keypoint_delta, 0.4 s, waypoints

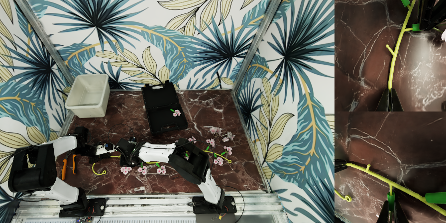R -208 857 297, -43 90 11, 90 42 6, 9. L -318 866 335, 56 83 7, 13 0 -99, 5. Camera 880, 1 80 60, 100 -1 0

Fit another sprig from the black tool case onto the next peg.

R497497523505502498493496496 L500506490493504491495507481
